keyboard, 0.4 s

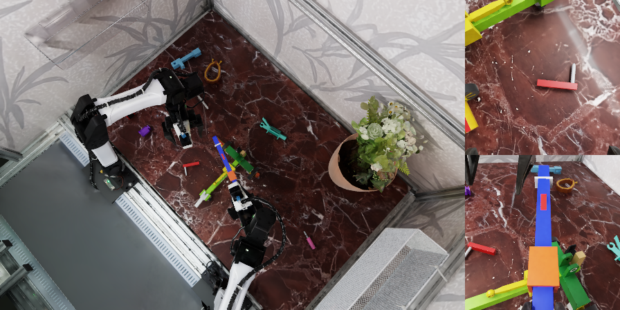R 14 978 110, -32 40 86, 91 -12 40, 14. L -157 1025 284, 17 83 -54, -95 0 -30, 86. Camera 1166, 0 98 21, 100 0 0

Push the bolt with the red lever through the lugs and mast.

R> x14 L> a9 f39 s16 i1 e1 j1
